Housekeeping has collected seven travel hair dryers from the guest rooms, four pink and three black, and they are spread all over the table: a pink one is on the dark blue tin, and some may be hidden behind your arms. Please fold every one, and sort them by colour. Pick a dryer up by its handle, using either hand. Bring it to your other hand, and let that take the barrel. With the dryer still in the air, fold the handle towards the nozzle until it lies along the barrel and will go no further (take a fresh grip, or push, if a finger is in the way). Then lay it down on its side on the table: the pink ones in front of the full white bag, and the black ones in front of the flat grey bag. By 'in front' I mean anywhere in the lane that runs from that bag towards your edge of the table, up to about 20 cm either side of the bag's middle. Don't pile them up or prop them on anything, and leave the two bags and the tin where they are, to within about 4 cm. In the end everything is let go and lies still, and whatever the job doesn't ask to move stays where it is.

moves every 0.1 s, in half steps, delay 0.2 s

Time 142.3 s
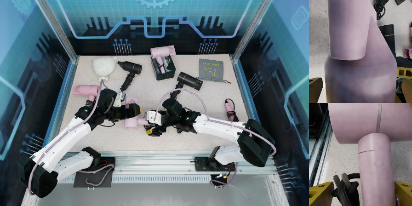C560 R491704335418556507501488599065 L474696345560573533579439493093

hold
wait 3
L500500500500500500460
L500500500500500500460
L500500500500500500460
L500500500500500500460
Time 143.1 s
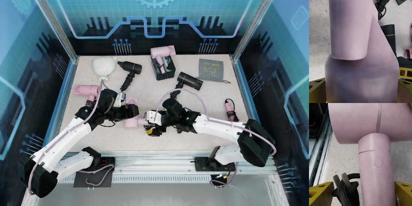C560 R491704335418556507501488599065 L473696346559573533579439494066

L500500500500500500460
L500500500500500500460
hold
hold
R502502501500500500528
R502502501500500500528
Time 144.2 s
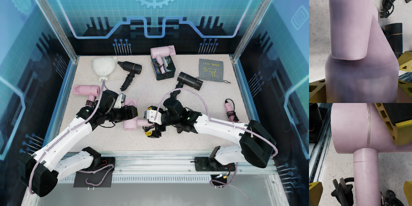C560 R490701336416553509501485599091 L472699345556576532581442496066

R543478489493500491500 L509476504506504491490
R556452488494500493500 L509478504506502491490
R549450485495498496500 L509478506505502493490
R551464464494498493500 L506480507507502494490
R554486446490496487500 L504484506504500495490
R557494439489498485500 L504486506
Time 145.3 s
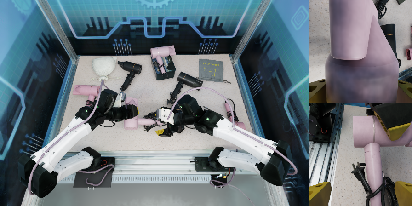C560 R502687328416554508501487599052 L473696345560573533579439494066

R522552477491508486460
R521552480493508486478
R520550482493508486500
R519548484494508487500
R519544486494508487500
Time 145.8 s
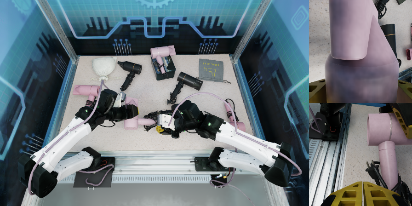C560 R504689323416555506499489599000 L473696345560573533579439494066

R517540490496508488500
R517538494496508490500
R516536498496508490500
R515536500496508490500
R515534500497506490500
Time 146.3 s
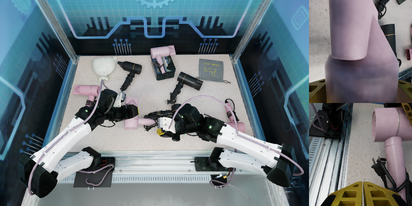C560 R504691321417555506500489599000 L473696345560573533579439494066

R513534499497506490500
R512526498497506490500
R506514500498504495500
R504508500
R504506500
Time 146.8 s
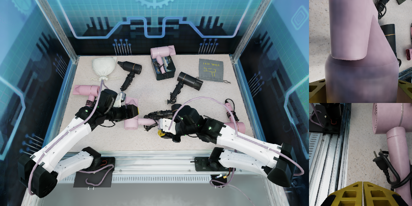C560 R505694321419558507502490599000 L473696345560573533579439494066

R504506500
R503504499
hold
hold
hold
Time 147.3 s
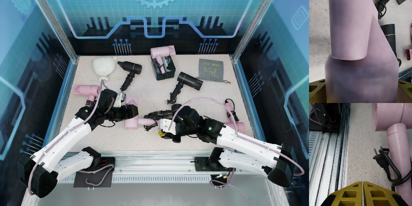C560 R506695321420559507502491600000 L473696345560573533579439494066

hold
R492528499
R484556498
R474576500
R467550506504500506500
R452524533509500510500
R438508557511500515500
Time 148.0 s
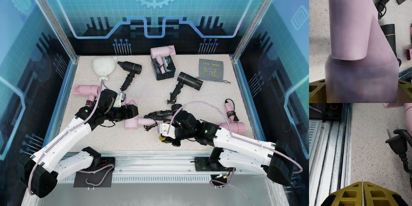C560 R507709318424565504501495600000 L473696345560573533579439494066

R445502556509500514500
R468484569511498515500
R484462578513494520500
R486460572512492518500
R478458571510486517500
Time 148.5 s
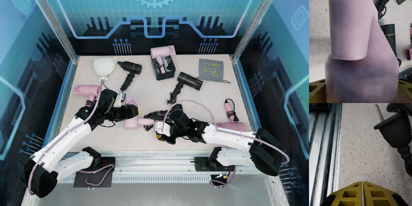C560 R505716329425565508507495600000 L473696345560573533579439494066

R473456578511486515500
R474456576512488513500 L502502494
R462452578513488512500 L505502493
R451448579513488512500 L504506491497506501490
R446448580512490513500 L504506489497506501490
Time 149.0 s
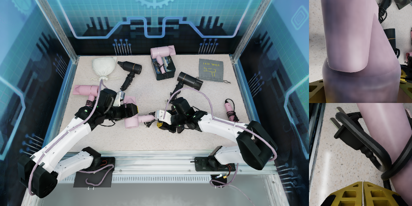C560 R504714341423564507506496600000 L473696347558573536579439496066

R439446570512490513500 L504506489496506500490
R439448555510490513500 L504504489496506500490
R437450550510490513500 L506504490496506499490
R445454540510492513500 L506504491498506499490
R448460529508492512500 L505502493
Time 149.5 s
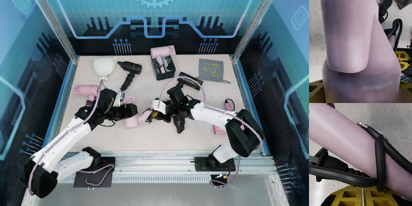C560 R497709353423563507505495600000 L473696347558573535579439496066

R449462520509492510500 L504502495
R446462517509492510500 L505500498
R446460517510494513500 L506498500
R446458517509494514500 L507496505
R445458514509494514500 L506494507
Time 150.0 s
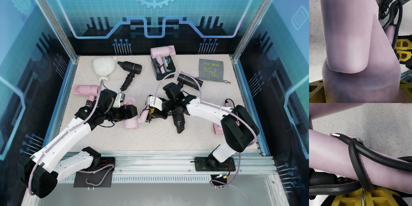C560 R494708355424564507505495600000 L472697345558575532580440496066

R441458513509492514500 L505494509
R444460512507492514500 L505494509
R449466508507492514500 L504494510
R457470506506492513500 L504494512
R460472503506492511500 L502496512
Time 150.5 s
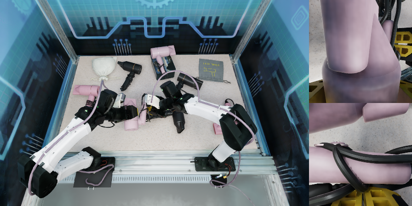C560 R491706357423564508506494600000 L473697344559575531580440495066

R460472503506492511500 L502496512
R460474503506492511500 L502496512
R462474504506490513500 L502496512
R466478499504490510500 L500496511
R475484497503492510500 L501496509
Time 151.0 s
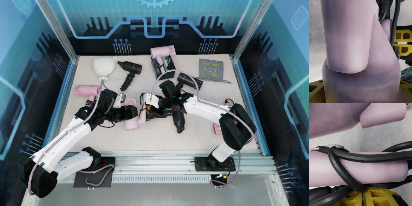C560 R489705358423563509506492600000 L473697344559575531579439495066

R484490491501492507500 L500498506
R491496490498494506500 L500498506
R492496488498494506500 L500498506
R494496489499494504500 L500498506
R494496487499494504500 L500498504
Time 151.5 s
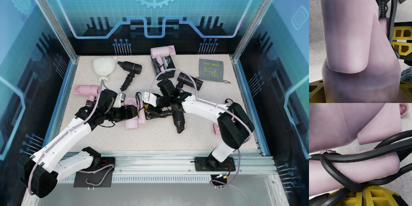C560 R487703359421561510505490599000 L473697345559574532579439495066

R494496487499494504500 L500498504
R494496489499494504500 L500500504
R494496487499494504500 L500498504
R494496489499494504500 L500498504
R494496489499494504500 L500498504
R494496487499494504500 L500498504
R490494487499494504500 L500498504
R484492487499494504500 L500498504
R479490487497494503500 L500498504
R479490487497494503500 L500498504
R482488486499494504500 L503496503
R485488483499494504500 L504496501
R485488483499494504500 L504496501
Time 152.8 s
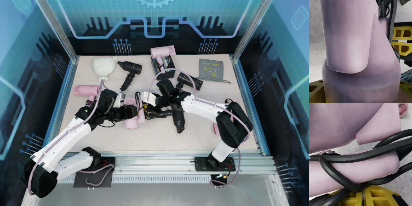C560 R486704360421561510505491599000 L472697345558575533580440496066

R485488483499494504500 L504496500
R485488483499494504500 L504496501
R485488483499494504500 L504496501
R485488483499494504500 L504496500
R485488483499494504500 L504496500
R485488483499494504500 L504496501
R485488483499494504500 L504496501
R485488483499494504500 L504496500
R485488483499494504500 L504496500
R485488483499494504500 L504496501
R512486481500494504500 L504496501
R538486481500494504500 L504496500
R565486479499494504500 L504496500
R587488477499494502500 L504496501
R577496481 L496502505
R591478472497500492540 L484512502497494507490
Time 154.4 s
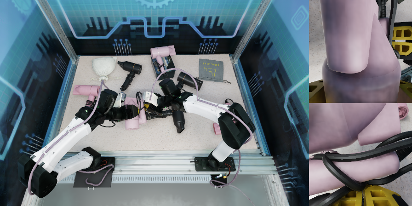C560 R489700358418556508503490600000 L475695345562571532577437492066

R610458458494502487540 L478520500494492510490
R598470453491502484529 L475522503495490513490
R573494452488502482506 L471522508495486513490
R554530483487508480500 L483518493492494510490
R549544500487512478500 L493514484490500504490
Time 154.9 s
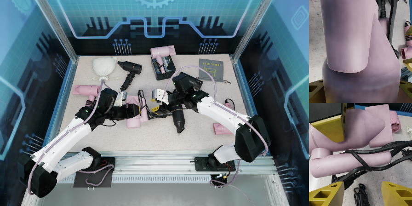C560 R498687353414550505498486599044 L475695347561571536578438491066

R547538506491514479500 L496512483490502503490
R545536507493514480500 L500508485491504501490
R540534507495514481500 L500504489494504500490
R533528505496512483500 L503502493
R525522502499510487500 L505498493
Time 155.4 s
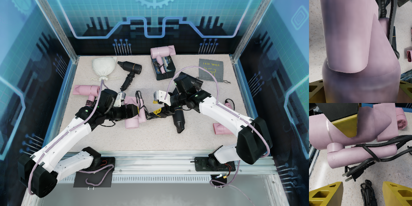C560 R501690352416554504498491600044 L473697346558574534580440494066

R517516500499506491500 L506496496
R508508501500504496500 L505494498
R503504503 L503496499
L502496501
L501496503
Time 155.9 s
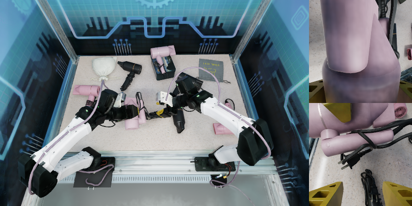C560 R504693352420559506502491600044 L473697345559574532579439494066

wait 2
R498498499
hold
R497496501
R497496501
R497496501
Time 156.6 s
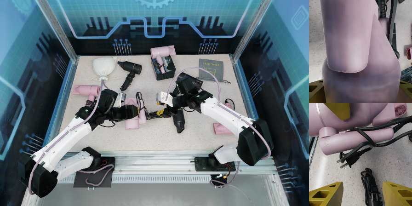C560 R505693352420560506502492600044 L473697345559574532579439494066

R506492517489506500540 L475512507499506513490
R516488535478514500540 L451528515497512525490
R517486537474516500528 L445534514496516526490
R514488536467516502510 L435534500491524529490
R512494529461514501505 L429530484487530527490
R510494523460514503500 L434524478484530524490
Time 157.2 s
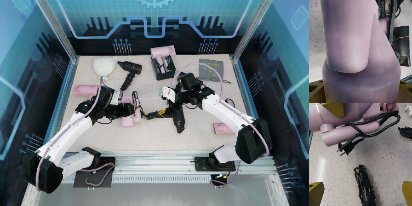C560 R508691359421560511511497599092 L465701350551581529585448494066

R509492525455516504500 L433530462479538520490
R509492525453518505500 L434538445472546517490
R507492520458516503500 L448536442472542510490
R508494523455518504500 L452538431471548503490
R510492523450520506500 L457538420470554494490
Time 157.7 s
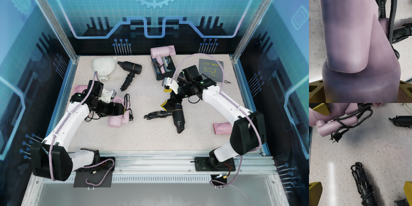C560 R513690367422562510524516596092 L449707351543589515590459485066

R514492534446524506500 L452540416468556483490
R518494535443526507500 L454542410467558474490
R516496530441526507500 L466536409469554464490
R516496526439526508500 L477532407472550457490
R516498524439526508500 L500540414474536462490
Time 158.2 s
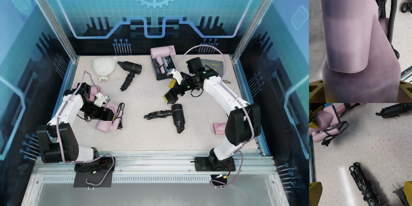C560 R517688375422562508539538584092 L436716347547588496583455467066

R516498524438528510500 L520550418476526469490
R514500523438528510500 L535548424476518475490
R514500523438528510500 L536544432476510480490
R514498525437528511500 L532530442477506482490
R516496526437528511500 L526534441475504488490
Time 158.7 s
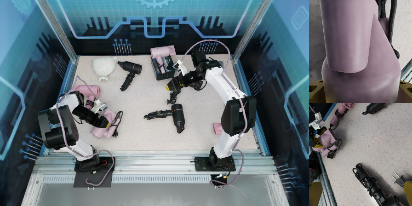C560 R522687383422562506552560560092 L432726344555582488572446456066

R515494528436528513500 L519530441475506492524
R515492528438528514500 L514528439475508497524
R507496514450520512500 L495500444475508498521
R499500497464510509500 L480464442469506496500
R492504488474502507500 L470444445467506495500
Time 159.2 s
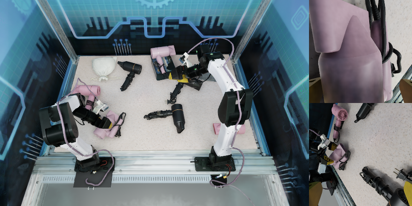C560 R528686392420560505558575532092 L434729345559581491570445454089

R489504491480500507500 L481450467469506503500
R490504494483500506500 L502466479467508508500
R489504496484498507500 L513480494465506512500
R491506496487498506500 L518490481461502510500
R493502495492500503500 L516498487464496514500
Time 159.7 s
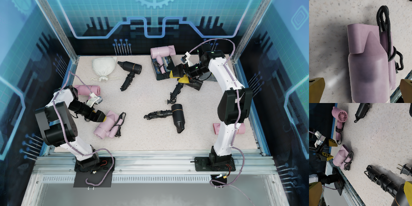C560 R527686391419559502557578525092 L427720356553585497573453450089

R498500495 L513502494467492517500
L512504513474490522500
L509508504475490520500
L509512510478486522500
L510514517480484522500
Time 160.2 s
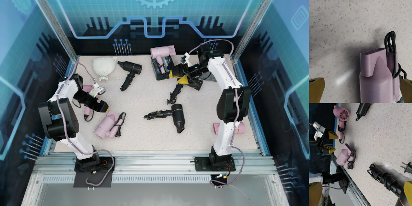C560 R527686391418557500556580522092 L428717368544590501578462451089

L513512533487484523500
L509516516485486520500
L510520519488484519500
L514522525490484520500
L520522541496484520500
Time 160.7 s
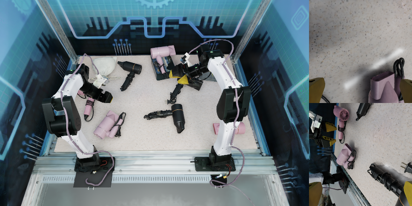C560 R527686391418557500556580521092 L430714380535593511585473455089

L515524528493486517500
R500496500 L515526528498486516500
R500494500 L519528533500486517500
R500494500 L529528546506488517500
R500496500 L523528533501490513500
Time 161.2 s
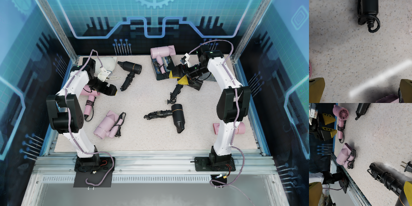C560 R527687390418557500556580521092 L435712393529593524589483458089

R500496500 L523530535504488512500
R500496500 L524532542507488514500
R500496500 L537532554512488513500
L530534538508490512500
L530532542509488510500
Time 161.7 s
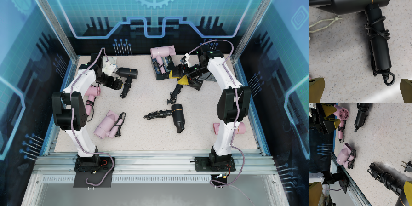C560 R527686390418557500556580521092 L442711405525589538590493458089

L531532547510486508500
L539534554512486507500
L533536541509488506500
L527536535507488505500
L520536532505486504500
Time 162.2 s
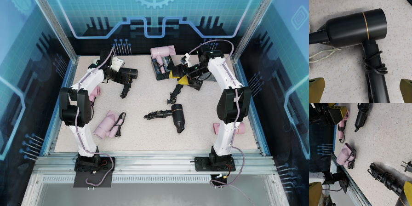C560 R527686390418557500556580521092 L451711417525583550591498459089

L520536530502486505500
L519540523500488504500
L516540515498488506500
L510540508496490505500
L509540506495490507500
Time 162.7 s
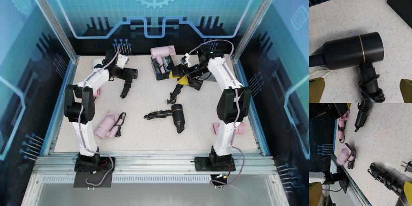C560 R527686390418557500556580521092 L456711424525577558592499462089

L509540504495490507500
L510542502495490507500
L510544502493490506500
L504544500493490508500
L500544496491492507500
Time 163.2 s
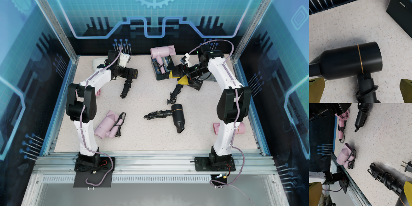C560 R527686390418557500556580521092 L458711427525574562593499463089

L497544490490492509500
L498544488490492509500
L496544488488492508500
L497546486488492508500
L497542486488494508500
